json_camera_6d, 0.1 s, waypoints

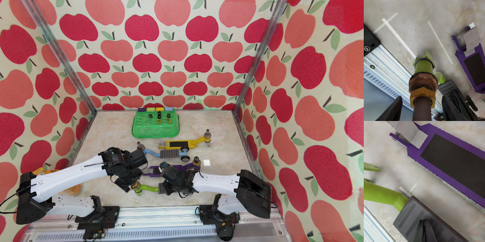R -85 342 798, -50 40 77, 73 -29 62, 0. L -228 296 707, 5 67 75, 52 -65 55, 51. Camera 879, 2 -66 -75
{"right": {"position": [-0.085, 0.342, 0.798], "rotation": [-0.468, -0.872, 0.144, 0.730, -0.289, 0.619], "gripper": 0.000}, "left": {"position": [-0.228, 0.296, 0.707], "rotation": [-0.853, -0.363, 0.375, 0.520, -0.653, 0.551], "gripper": 0.051}}

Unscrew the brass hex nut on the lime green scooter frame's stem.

{"right": {"position": [-0.064, 0.361, 0.807], "rotation": [-0.508, -0.831, 0.226, 0.760, -0.309, 0.571], "gripper": 0.000}, "left": {"position": [-0.228, 0.293, 0.706], "rotation": [-0.608, -0.581, 0.541, 0.793, -0.481, 0.374], "gripper": 0.052}}
